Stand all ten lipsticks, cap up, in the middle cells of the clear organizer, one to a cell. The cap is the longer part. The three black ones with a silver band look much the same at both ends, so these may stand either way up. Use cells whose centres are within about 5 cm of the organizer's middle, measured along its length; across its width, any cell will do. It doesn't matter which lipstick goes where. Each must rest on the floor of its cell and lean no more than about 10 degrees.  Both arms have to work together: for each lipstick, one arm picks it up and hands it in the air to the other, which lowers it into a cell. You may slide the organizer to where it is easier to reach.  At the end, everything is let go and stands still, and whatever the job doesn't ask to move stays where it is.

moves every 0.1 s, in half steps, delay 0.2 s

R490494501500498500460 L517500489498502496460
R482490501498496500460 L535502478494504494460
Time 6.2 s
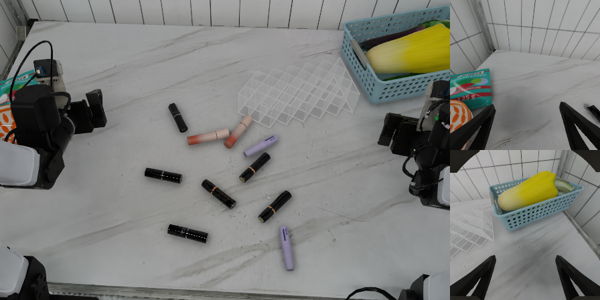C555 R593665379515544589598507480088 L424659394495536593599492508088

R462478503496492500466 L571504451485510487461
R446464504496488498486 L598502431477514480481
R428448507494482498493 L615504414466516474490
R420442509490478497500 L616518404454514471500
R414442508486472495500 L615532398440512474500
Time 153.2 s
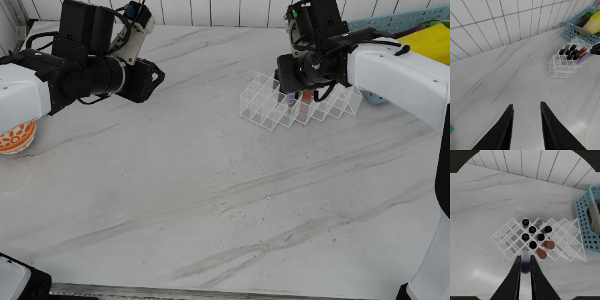C555 R533650395486578561598501521017 L467636387537565566588498453041

R500526500494500496500
R500530502494500496500
R500530504494500496500
R500532504498500498500
R498532504504500502500
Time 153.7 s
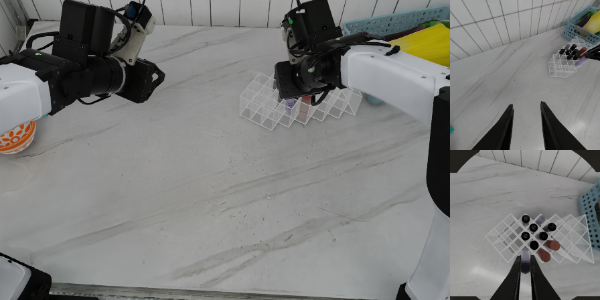C555 R533656395488581557598500521017 L467637387537565566588498453041

R500532502508500501500
R500532502508500503500
R498520504508500503500
R498512504508500501500
R498502506506500502500
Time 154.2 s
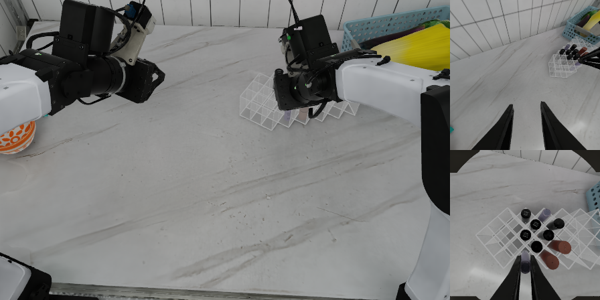C555 R533663395487580559598500521017 L467637387537565566588498453041

R500498506
R500496504
hold
hold
hold
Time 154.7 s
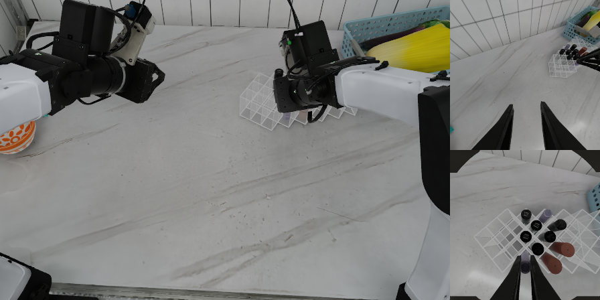C555 R533663395487578561598501521017 L467637387537565566588498453041

hold
R502500500500500500514
R502500500500500500512
R502500500500500500508
hold
hold
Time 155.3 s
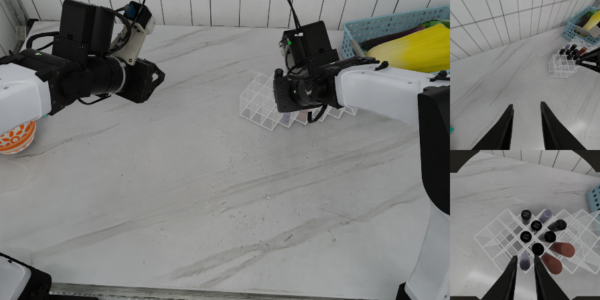C555 R533663395487578561598501521029 L467637387537565566588498453041

hold
R500494500502498500500
R500488500
R498472500506500502500
R498458502510500503500
R504426494508500503500
R511394485504500502500
R531384482498500500500
R547384485494500498500
R553416484492498497500
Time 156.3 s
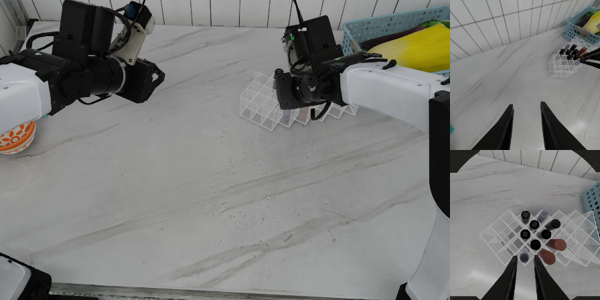C555 R534655394486578562598501521029 L467637387537565566588498453041

R549450479490498495500
R524476476490494497500
R509482481494494498500
R499474490
R496470496
